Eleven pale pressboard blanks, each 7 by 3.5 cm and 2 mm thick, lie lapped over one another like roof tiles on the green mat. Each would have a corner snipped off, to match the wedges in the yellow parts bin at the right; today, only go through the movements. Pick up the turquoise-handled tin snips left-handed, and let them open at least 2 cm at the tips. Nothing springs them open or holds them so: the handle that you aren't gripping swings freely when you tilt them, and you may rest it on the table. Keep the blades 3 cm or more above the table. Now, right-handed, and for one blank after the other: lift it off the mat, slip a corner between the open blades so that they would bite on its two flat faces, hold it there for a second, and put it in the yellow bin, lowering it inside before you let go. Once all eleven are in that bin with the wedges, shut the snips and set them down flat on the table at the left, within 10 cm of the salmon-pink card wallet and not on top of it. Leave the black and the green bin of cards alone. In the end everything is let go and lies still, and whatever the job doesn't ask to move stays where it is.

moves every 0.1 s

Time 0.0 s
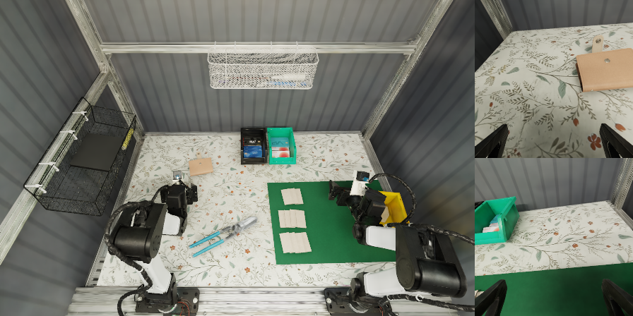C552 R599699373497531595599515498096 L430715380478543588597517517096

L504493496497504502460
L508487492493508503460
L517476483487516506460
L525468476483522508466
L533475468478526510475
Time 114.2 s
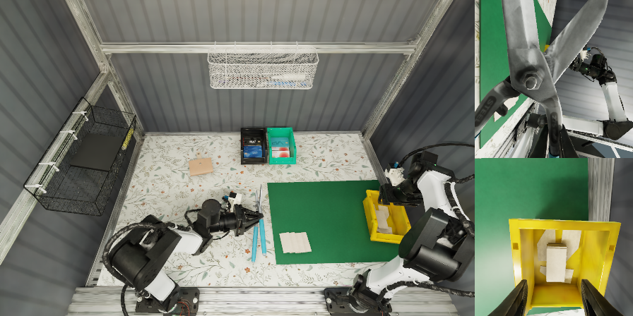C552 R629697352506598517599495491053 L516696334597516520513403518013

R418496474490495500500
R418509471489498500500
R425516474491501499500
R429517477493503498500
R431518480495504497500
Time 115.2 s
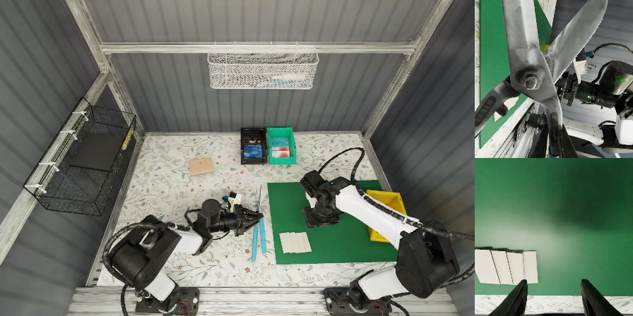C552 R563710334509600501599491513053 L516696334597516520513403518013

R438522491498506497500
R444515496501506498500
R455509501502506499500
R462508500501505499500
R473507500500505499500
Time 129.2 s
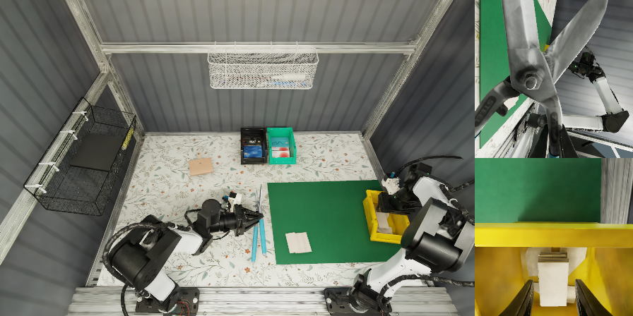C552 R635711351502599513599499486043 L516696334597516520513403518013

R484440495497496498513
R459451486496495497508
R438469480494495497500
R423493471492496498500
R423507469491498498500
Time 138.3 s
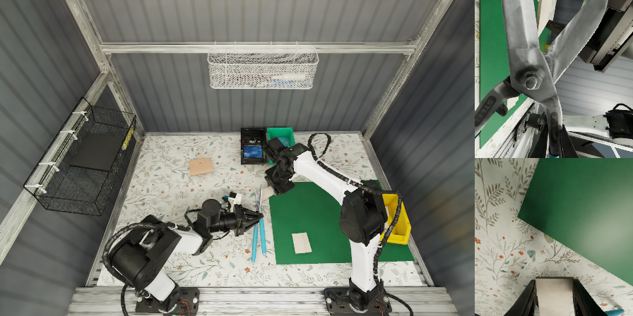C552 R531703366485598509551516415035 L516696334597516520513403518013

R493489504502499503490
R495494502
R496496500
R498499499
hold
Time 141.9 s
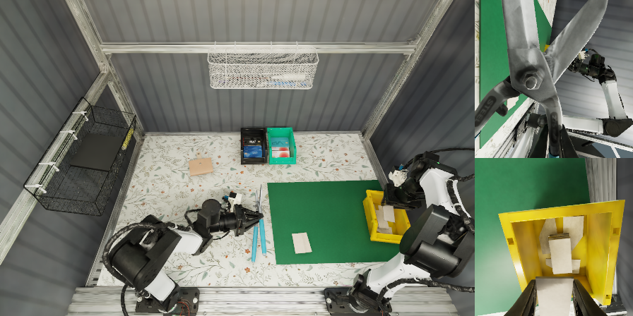C552 R633701348501600510597501476035 L516696334597516520513403518013

R512543504502488497490
R507537507503492497490
R509523510505496497490
R509514511505498497490
R508507509505499497490
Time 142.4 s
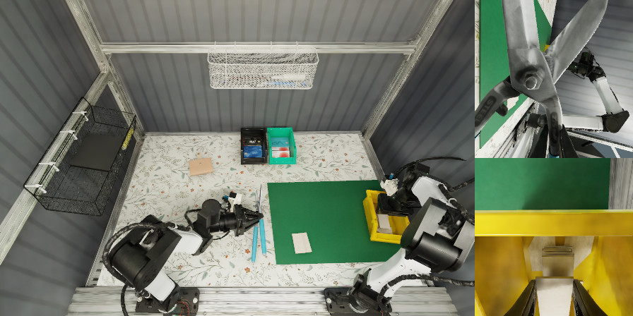C552 R633714349501600509599500484035 L516696334597516520513403518013

R506504506504499498490
R505502503
R505500503
R504500503
R503500502
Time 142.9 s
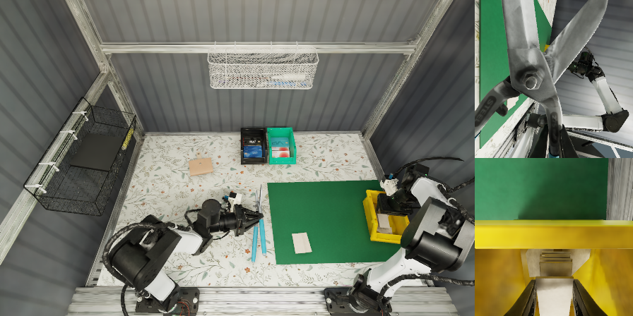C552 R634714350502599511599499485035 L516696334597516520513403518013

R502500502
hold
hold
hold
hold
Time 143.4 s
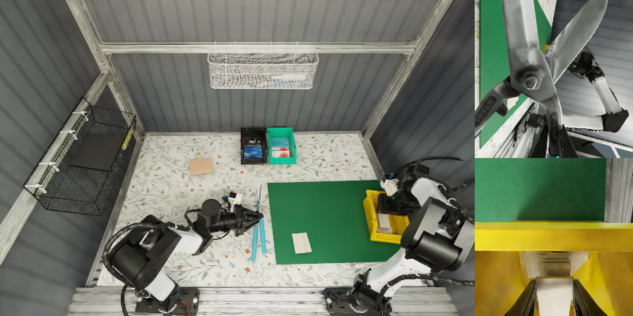C552 R634715350503599512599499486035 L516696334597516520513403518013

hold
hold
R499500500500500500514
R500500500500500500506
hold
hold
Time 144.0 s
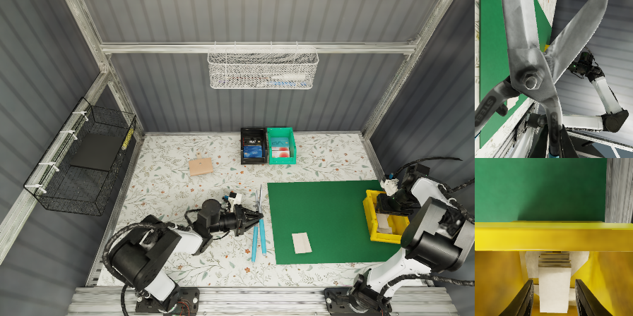C552 R634715350502599512599499486040 L516696334597516520513403518013

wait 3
R500486500
R500473500499499500500
R490452498498498499513
R480436496498497497513
R454449486496496497508
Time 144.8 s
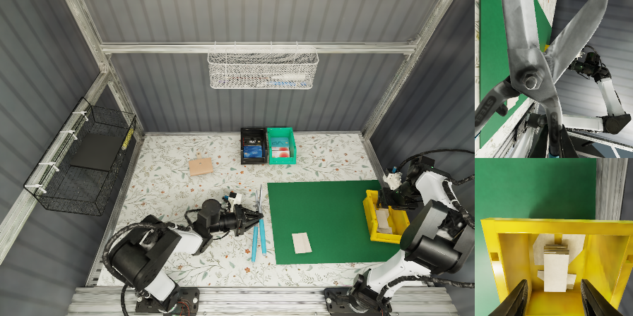C552 R632703351503599512599498488053 L516696334597516520513403518013

R431468478495496497500
R420492471493498497500
R421507468491500497500
R427514471493503496500
R432517475495505495500
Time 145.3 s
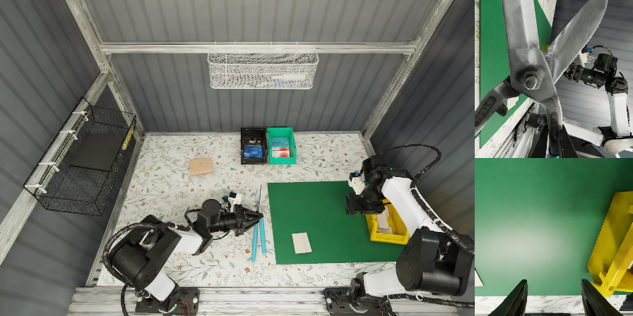C552 R598702342503600504600496502053 L516696334597516520513403518013

R433519478497506495500
R435519482499506494500
R434520485501507494500
R434522486501507495500
R442522489500508495500
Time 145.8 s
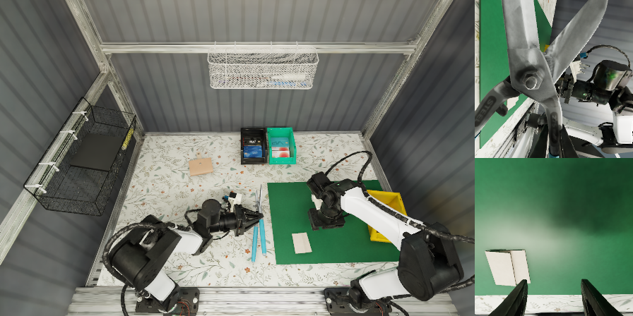C552 R568711333508600499599492509053 L516696334597516520513403518013

R450521491500508495500
R462515495502508496500
R467509499503507497500
R475503504504506498500
R480500506504505499500
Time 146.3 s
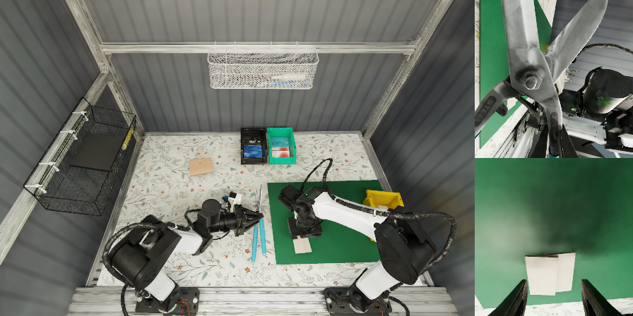C552 R554718328512599495599489506053 L516696334597516520513403518013

R489499506504504499500
R494497505503503499500
R496496505503502499500
R497496505503502499500
R497496505503501498500
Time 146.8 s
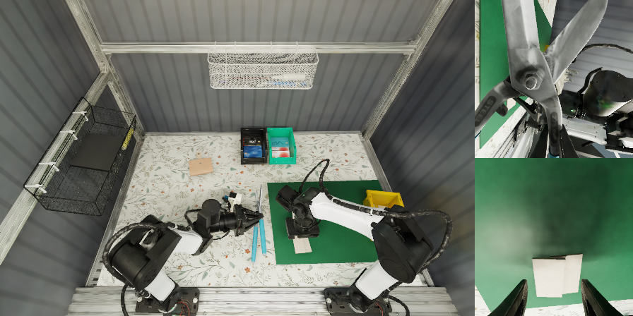C552 R552719329511599496599489503053 L516696334597516520513403518013

R497496505503501498500
R498497504
R501499502
R503500500
R503500500
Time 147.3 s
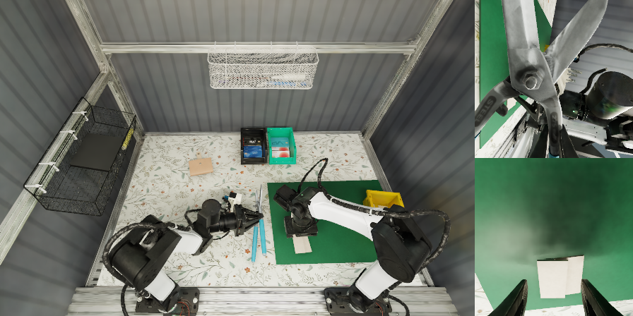C552 R551718330512599499599488502053 L516696334597516520513403518013

hold
hold
hold
hold
hold
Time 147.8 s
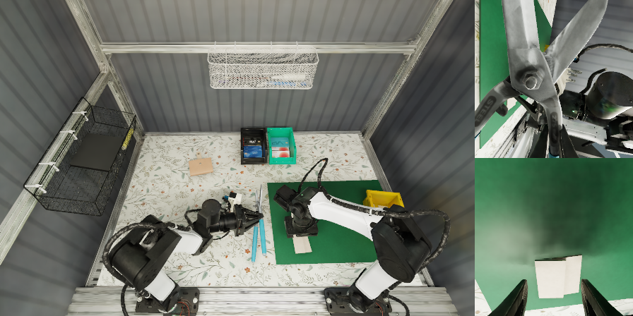C552 R552718330513599498599487502053 L516696334597516520513403518013

hold
R500505500
R500509500501500501500
R500511500
R500513500
R501514499502500501500
R501515499
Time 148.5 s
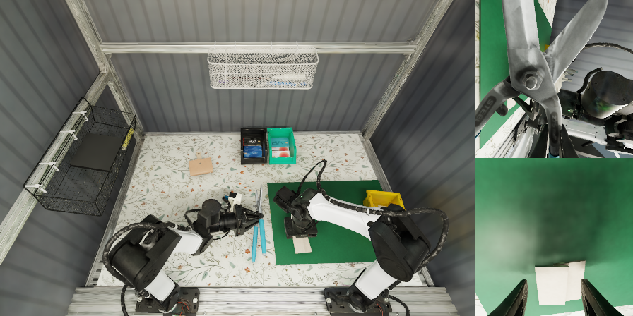C552 R552721330513599499599487502053 L516696334597516520513403518013

R501515499
R500511500
R499508500
R500506499
R501505499
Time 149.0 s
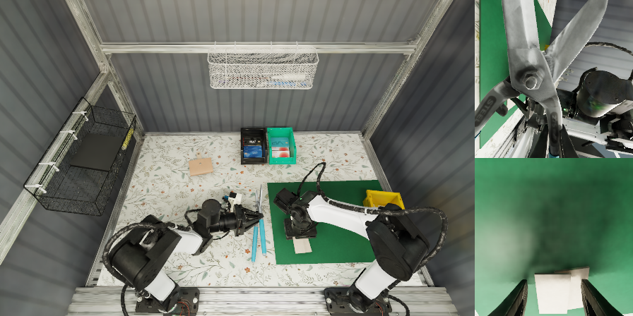C552 R551722330512599500599488502053 L516696334597516520513403518013

R501505498
R502505498
R501504498
R500502499
hold
